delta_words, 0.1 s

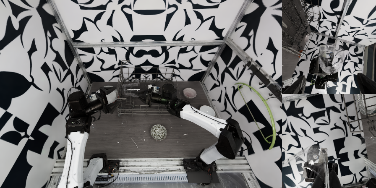R -22 545 433, -95 9 28, 2 97 -23, 7. L -139 506 392, 73 16 66, -7 -95 31, 87. Camera 885, 0 78 63, 100 0 0

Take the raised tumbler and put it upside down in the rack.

R right 0 close 7 L right 15 up 2 away 22 tipaway 1 ccw 2
